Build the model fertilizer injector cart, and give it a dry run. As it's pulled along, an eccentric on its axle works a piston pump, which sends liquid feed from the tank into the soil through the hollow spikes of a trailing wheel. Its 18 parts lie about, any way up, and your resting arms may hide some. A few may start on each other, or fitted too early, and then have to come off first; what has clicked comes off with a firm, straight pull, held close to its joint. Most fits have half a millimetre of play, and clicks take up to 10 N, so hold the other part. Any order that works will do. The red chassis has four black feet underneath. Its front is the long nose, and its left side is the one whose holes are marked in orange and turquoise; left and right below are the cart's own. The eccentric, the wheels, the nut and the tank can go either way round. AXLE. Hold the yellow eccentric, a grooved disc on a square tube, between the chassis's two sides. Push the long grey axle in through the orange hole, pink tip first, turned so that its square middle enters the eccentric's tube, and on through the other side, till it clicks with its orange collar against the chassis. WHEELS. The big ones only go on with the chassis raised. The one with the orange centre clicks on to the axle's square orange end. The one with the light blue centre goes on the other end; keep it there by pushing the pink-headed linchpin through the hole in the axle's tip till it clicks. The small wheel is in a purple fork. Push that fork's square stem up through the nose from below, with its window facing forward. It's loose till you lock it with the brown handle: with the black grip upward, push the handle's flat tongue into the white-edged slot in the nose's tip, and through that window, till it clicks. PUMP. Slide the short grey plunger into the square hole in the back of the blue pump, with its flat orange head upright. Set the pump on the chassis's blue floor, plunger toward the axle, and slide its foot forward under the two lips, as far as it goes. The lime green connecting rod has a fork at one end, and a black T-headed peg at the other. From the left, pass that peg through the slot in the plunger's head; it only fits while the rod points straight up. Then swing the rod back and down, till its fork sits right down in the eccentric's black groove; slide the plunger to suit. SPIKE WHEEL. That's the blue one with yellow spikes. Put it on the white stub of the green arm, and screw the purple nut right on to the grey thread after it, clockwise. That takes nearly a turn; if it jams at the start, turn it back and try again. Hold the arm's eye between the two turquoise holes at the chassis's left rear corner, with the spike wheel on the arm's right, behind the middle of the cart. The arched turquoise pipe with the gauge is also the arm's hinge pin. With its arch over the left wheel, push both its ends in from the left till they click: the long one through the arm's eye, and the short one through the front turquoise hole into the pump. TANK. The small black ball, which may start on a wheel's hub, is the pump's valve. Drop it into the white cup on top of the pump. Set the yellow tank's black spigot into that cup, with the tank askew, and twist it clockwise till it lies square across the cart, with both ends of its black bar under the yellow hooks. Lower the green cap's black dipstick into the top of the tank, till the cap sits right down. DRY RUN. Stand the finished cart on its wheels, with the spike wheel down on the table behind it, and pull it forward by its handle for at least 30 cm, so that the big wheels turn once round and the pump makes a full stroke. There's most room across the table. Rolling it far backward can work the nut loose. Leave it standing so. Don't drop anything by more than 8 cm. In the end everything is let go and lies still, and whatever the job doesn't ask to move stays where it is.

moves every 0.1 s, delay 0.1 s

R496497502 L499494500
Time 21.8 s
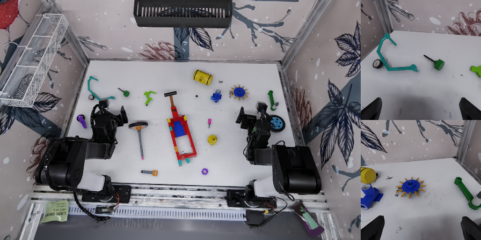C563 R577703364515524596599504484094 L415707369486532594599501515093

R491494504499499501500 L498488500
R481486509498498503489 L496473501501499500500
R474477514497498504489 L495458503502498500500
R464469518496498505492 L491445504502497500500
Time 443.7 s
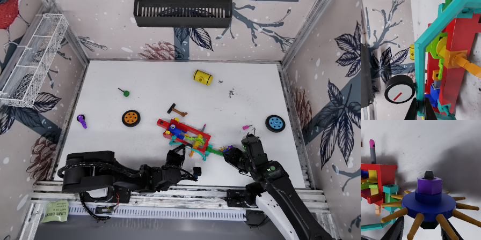C563 R545711312466583544578551464045 L499705321543524587490597478009

R498454502501497498500
R496452503500493496500
R493450503500488494490
R491447504500483492490
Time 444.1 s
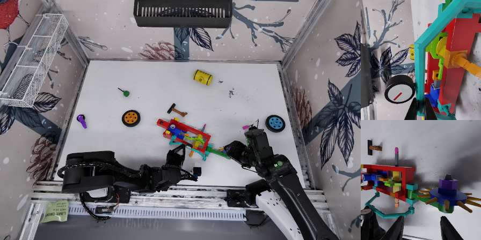C563 R544695316465582545580551469042 L498705321543524587490597478009

R488451505501480491494
R487457505501478490500
R487469503501476489500
R487476503501475489500
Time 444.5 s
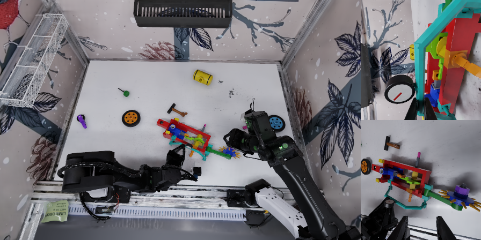C563 R540680321464584540589544486036 L498705321543524587490597478009

R486483504502474490500
R485485505503474491500
R484488506503473491500
R482490507503473491500
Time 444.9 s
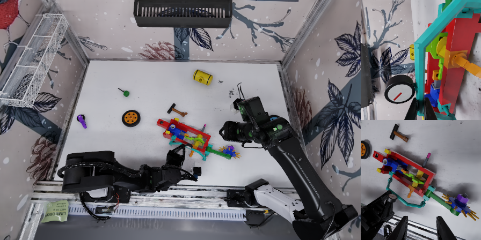C563 R535676325464588532593535509036 L498705321543524587490597478009

R483492506503474492495
R485494505503476492495
R485495506503476492500
R484496507503475492500
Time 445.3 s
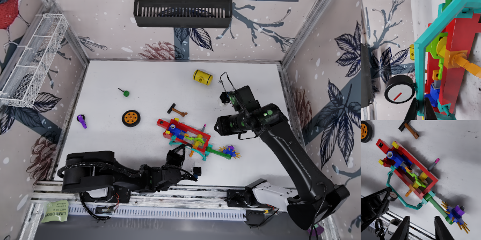C563 R530676330465590526591526532032 L498705321543524587490597478009

R483499509504474491500
R484502508504473491500
R484505508504473491500
R485508510504474491500
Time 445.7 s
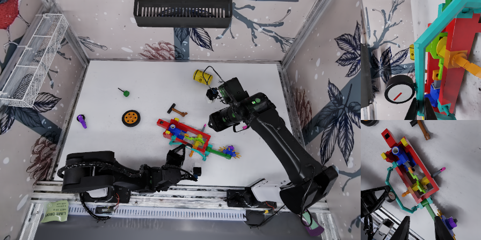C563 R525677335467592520582518554032 L498705321543524587490597478009

R485514510504474490495
R484519511504474490495
R485527510504477492500
R486532511505480494500
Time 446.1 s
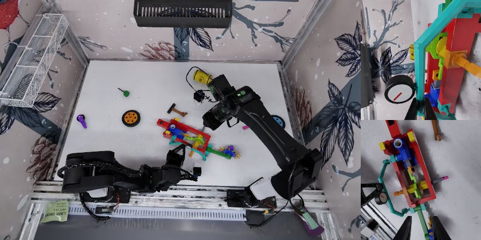C563 R520685338471595513568510573027 L498705321543524587490597478009

R489530509504484495500
R490535508503486495500
R490535508503487496500
R492529505502490497500
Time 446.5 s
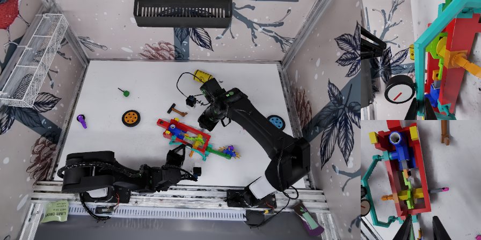C563 R518695341474596512557505582027 L498705321543524587490597478009

R492525504502491497500
R492521504502492498500
R493521503502493498500
R495519501501494497500
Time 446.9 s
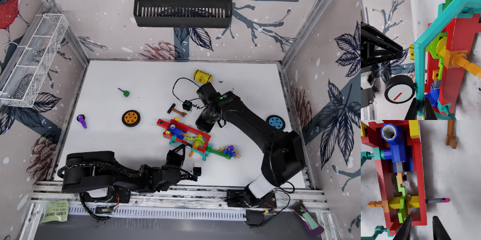C563 R516702343475596512550502586027 L498705321543524587490597478009

R496516500500495497500
R496513499500496498500
R497513498499496498500
R498514497499497498500
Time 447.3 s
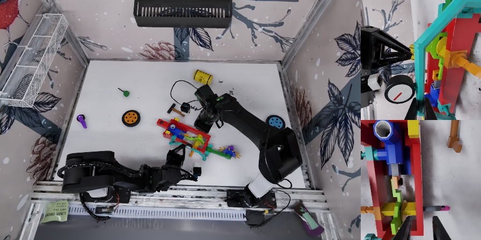C563 R515706344475596513547501588027 L498705321543524587490597478009

R497513497499497498500
R498514497499497497500
R498510496499497497500
R499508496498498498500
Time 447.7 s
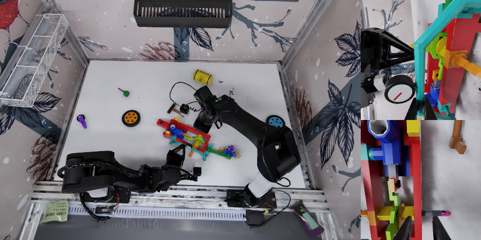C563 R515709345476596513545499589027 L498705321543524587490597478009

R500506495498498498500
R500505494498499498500
R500505494497499498500
R500505494497499498500
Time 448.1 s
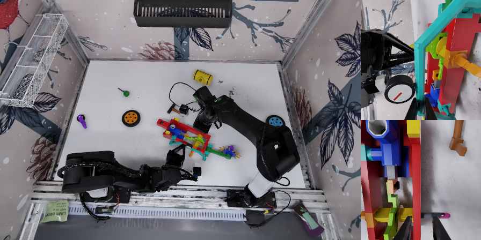C563 R515709345476596513544499590027 L498705321543524587490597478009

R500505494497499498500
R501503495
R501501496
R501500498
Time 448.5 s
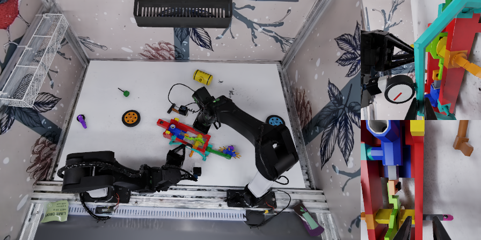C563 R514710345476597511543500590027 L498705321543524587490597478009

hold
hold
hold
hold
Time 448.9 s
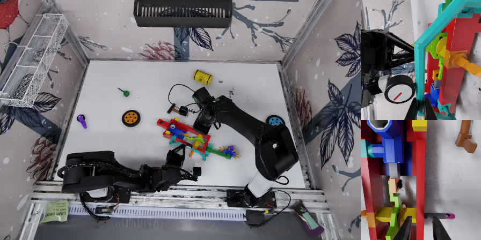C563 R515710344477597510543501590027 L498705321543524587490597478009

hold
R498504501
R497509501
R495516502501501500500
R495521502
R495521502
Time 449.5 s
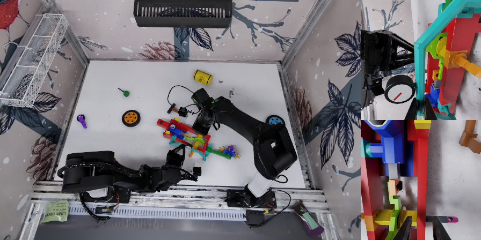C563 R514714343478597509542501591027 L498705321543524587490597478009

R496514504
R496510505502503502500
R496509505502503502500
R497511504
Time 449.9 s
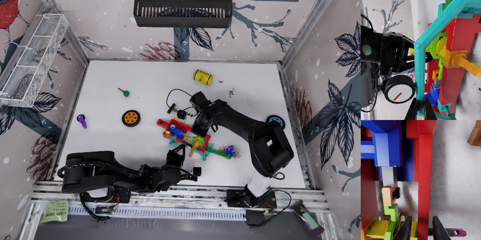C563 R513718344478597510543501590027 L498705321543524587490597478009

R497512503
R497510503
R497508502
R497508502
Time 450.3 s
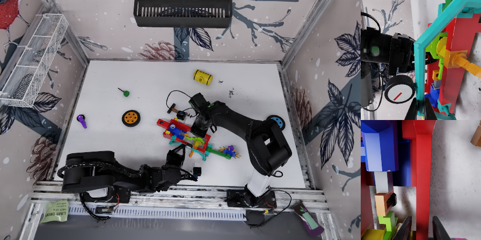C563 R512720344478597510543501590027 L498705321543524587490597478009

R498507502
R499506502
R500504501
R500503501
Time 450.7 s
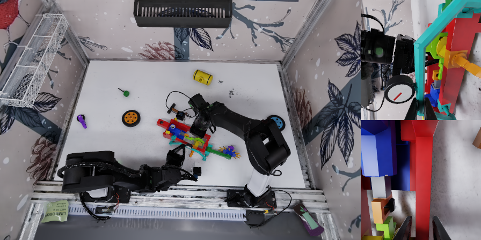C563 R512722345477597510543501590027 L498705321543524587490597478009

R501502501
hold
hold
hold
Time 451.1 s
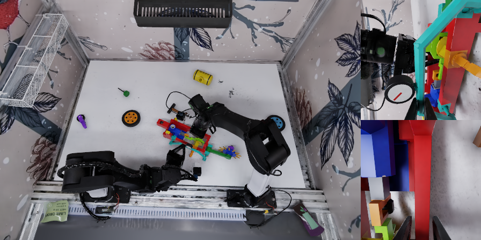C563 R512722345477597511544500590027 L498705321543524587490597478009

hold
hold
R500500500500500500473
R500500500500500500473
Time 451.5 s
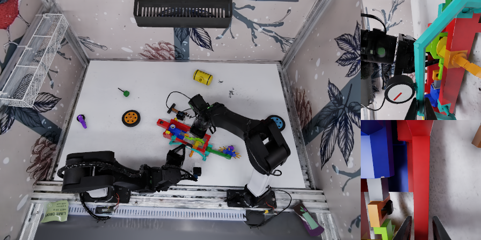C563 R512722345477597511544501590011 L498705321543524587490597478009

R500500500500500500489
R501500500500500500489
R501500500500500500489
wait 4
R501505497499500499490 L500498503501498498493
R503509495497499498490 L500495506502497497493
R503511494497499497490 L500494509502496497493
R504513493496499497490 L501493511502496496493
R504513493496500497490 L502492514502496496493
R504513493496500497490 L503492516502496496493
R504513493496499497490 L504492517502496496493
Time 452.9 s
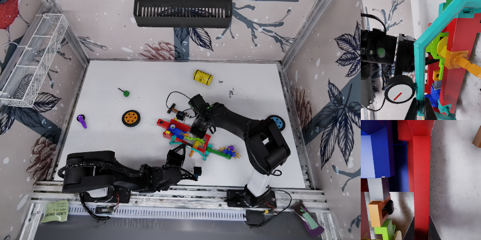C563 R512722345477597511544500590012 L499705322543525587489597478009

R504513493496499497490 L504492518503496495493
R504513493496499497490 L503492515503496495493
R504513493496500497490 L501492512503497496493
R504513493496500497490 L500492510502497496493
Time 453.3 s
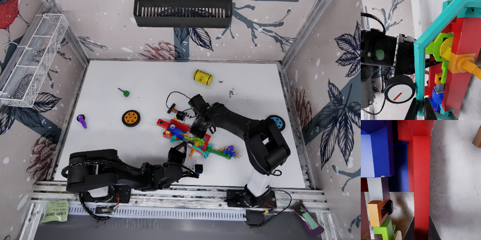C563 R512722345477597511544500590012 L500705324542524587490597478009

R504513493496499497490 L500492510502497496493
R503509495497500498490 L500495507502498497493
R502506497498500499490 L501497505501499498493
R502504498 L500498503
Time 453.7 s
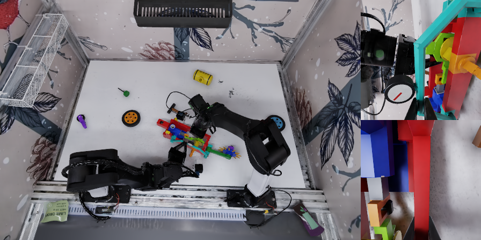C563 R512722345477597511544500590012 L500705324542524587490597478009

R502504498 L501500501500500500493
R501504498 L501502499500501501493
R501504497 L501503498
R500502498499499499490 L501502500
R500499500500500500490 L501501501500500500493
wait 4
L500501500
hold
R501503498499499499490 L500499502501499499493
R502507496498499498490 L499497505501498498493
R503510494497499498490 L499494507501498497493
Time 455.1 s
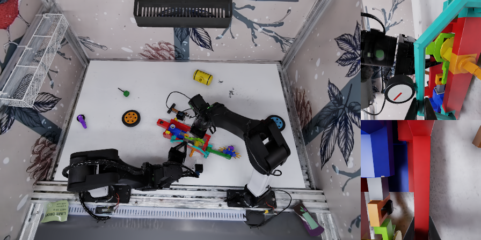C563 R512722345477597511544500590012 L500705324542524587490597479009

R504513493496499497490 L499492509501497496493
R504513493496500497490 L499492508502497496493
R504513493496500497490 L499492507502497496493
R504513493496500497490 L499492507502497496493
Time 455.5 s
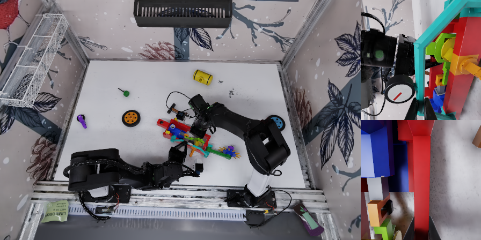C563 R512722345477597511544500590012 L500705325542523587490597479009

R504513493496499497490 L499492507501497496493
R503509495497500498490 L499495504501498497493
R502506497498500499490 L499497502500499498493
R502504498 L499498501
R502504498 L499500499500500500493
R501504498 L500503497499501501493
R501504498 L500504496499502502493
R500501500500499500490 L500502497499501501493
R499499501 L499501499500501500493
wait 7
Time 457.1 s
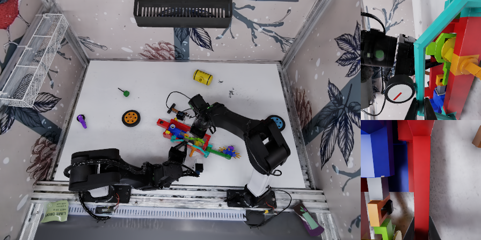C563 R512722345477597511545501590012 L500705325543523587490597479009

hold
hold
hold
hold
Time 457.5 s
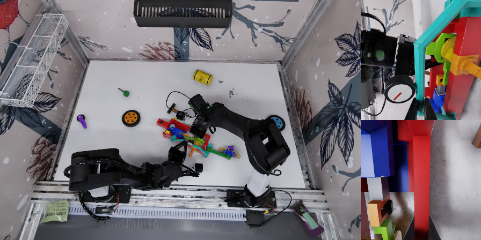C563 R512722345477597511545501590012 L500705325543523587490597479009

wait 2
L500501499499500501514
L500501498499500501511
L500501498499500501509
L502501498
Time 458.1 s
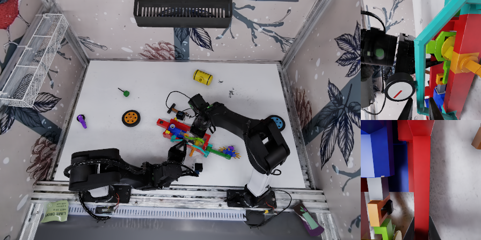C563 R512722345477597511544500590012 L499705325542523588490597479019

L503500498
L503499498
L503497496
L503496495
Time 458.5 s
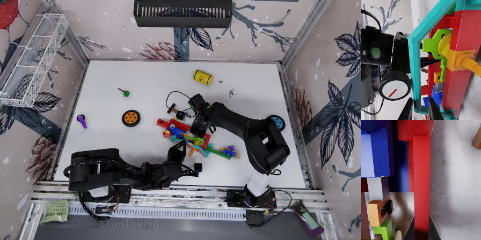C563 R512722345477597511544500590012 L499706325541524588489597479019

L502497495
L501498494
L500498493
L499498493
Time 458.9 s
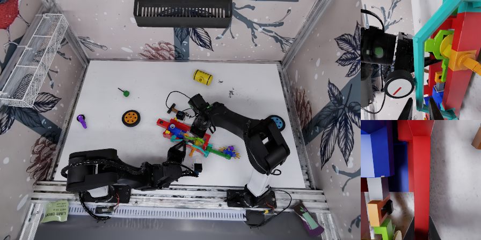C563 R512722345477597511544500590012 L499705324542524588490597478019

L497498491
L495500489
L493500487
L492500487
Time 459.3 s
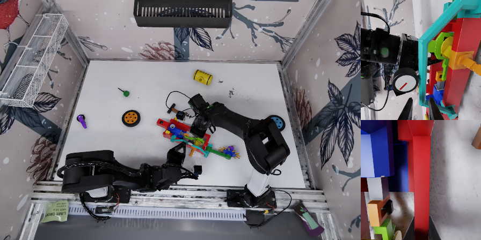C563 R512722345477597511544500590012 L498703322543524587490597478019

L491498489499498501500
L490498491498498501500
L488496497496496502500
L486496501494495502500
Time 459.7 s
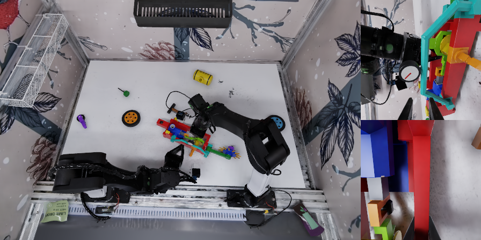C563 R512722345477597511544500590012 L496701319542525587491597477019

L483493506492494503513
L482489510489492503513
L478486515486490504517
L475487517482490505511
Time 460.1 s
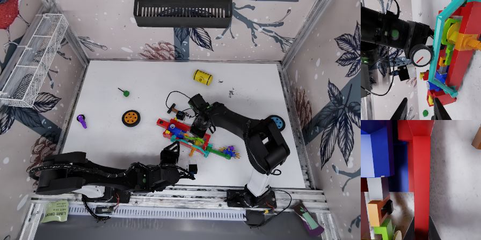C563 R512722345477597511544500590012 L491695322535532588495595468036

L470490518479489507511
L467492517477489508505
L466494516476489508500
L465495514475490508500
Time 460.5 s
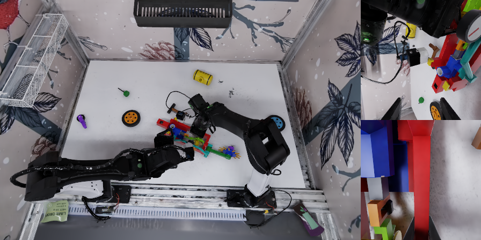C563 R512722345477597511544500590012 L483687331522548585500587451046

L465497513474490508500
L466498512474490507500
L468502511474490506500
L469509511473491506500
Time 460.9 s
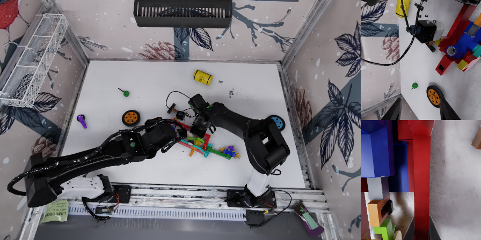C563 R512722345477597511544500590012 L472681339508565576506576435046

L470516510472491506500
L471517510472491506500
L473520510473491505500
L473522510473491504500
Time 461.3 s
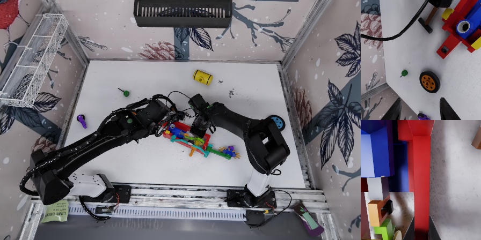C563 R512722345477597511544500590012 L462683346495580559514559421046

L473527510474491503500
L474529510474492503500
L475532510474492502500
L476534511474492502500
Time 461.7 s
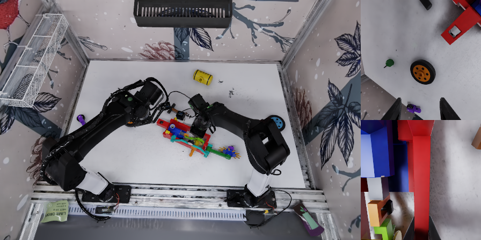C563 R512722345477597511544500590012 L453690353485591539525541413046

L485525505481496501500
L485526505481496501500
L484526505480495500500
L488523507482496500500
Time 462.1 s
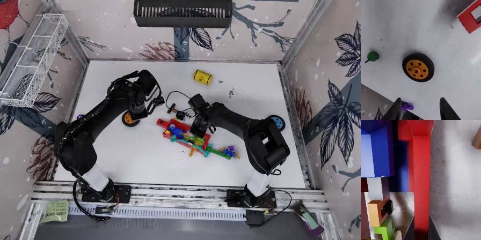C563 R512722345477597511544500590012 L447697358480596522534528410046

L484526506482495501500
L486523501483497501500
L488521502483497500500
L489519501485497500500
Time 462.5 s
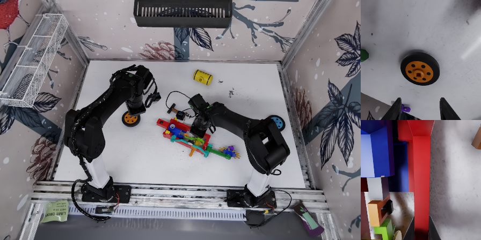C563 R512722345477597511544500590012 L441703363477597509541518411046

L490517499486498500500
L493515496487499500500
L494513496487499500500
L495513495488500500500
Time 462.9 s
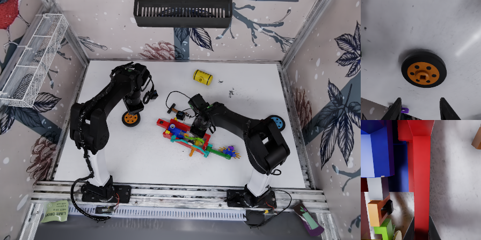C563 R512722345477597511544500590012 L438706365476597502545513412046

L495513495488500500500
L495513494488500499500
L494513495488499499500
L496512494489500499500
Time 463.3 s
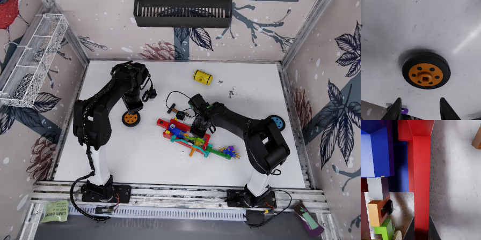C563 R512722345477597511544500590012 L437708367476597497547509412046

L498510492490501499500
L500508491492502499500
L501507491492502499500
L501507491492502499500
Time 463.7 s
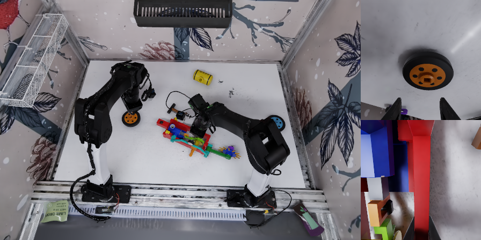C563 R512722345477597511544500590012 L436709367476597495548508413046

L501507491492502499500
L500506493494502500500
L500504495496501500500
L500501497
